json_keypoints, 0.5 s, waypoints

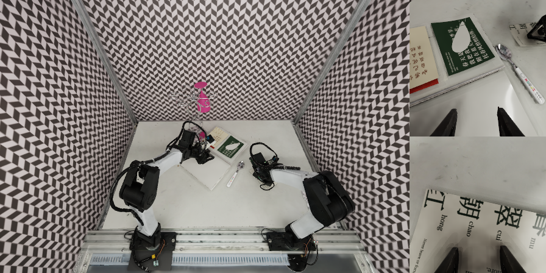R 306 -254 16, 38 -30 -87, -64 -77 -1, 41. L 385 45 115, 28 -73 -63, -90 -43 10, 45. Camera -108 61 881, 63 1 -78, 0 -100 -1
{"right": {"points": [259.6, -217.1, 120.9, 325.4, -229.9, 16.7, 286.1, -277.2, 15.8]}, "left": {"points": [350.9, 131.7, 190.6, 355.5, 30.5, 118.4, 413.9, 58.8, 112.0]}}

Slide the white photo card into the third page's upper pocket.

{"right": {"points": [255.0, -217.3, 160.3, 316.9, -229.7, 53.6, 276.9, -277.2, 54.0]}, "left": {"points": [306.8, 70.8, 201.4, 334.5, -26.9, 131.8, 377.8, 6.9, 123.8]}}
